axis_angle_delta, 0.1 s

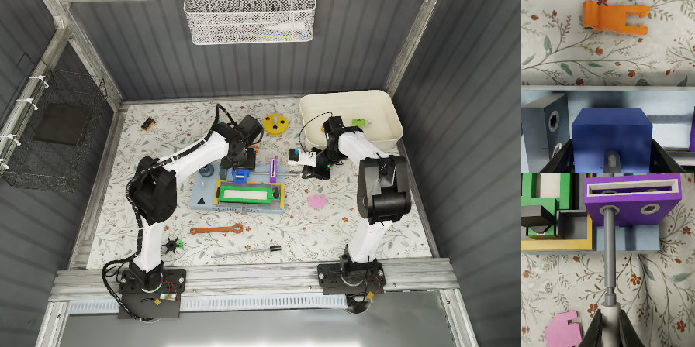R 324 -190 74, 3 51 -86, 100 -9 -2, 16. L 363 29 89, 27 -2 -96, -9 -100 -1, 60. Camera -182 -48 959, 50 1 -86, -3 -100 -3

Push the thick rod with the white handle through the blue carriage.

right position: 0.3 1.0 -0.1; rotation: 0.52 -0.84 0.17 0.9; gripper: 1.2
left position: 0.0 -0.1 0.1; rotation: -0.86 -0.32 -0.41 0.5; gripper: 5.8
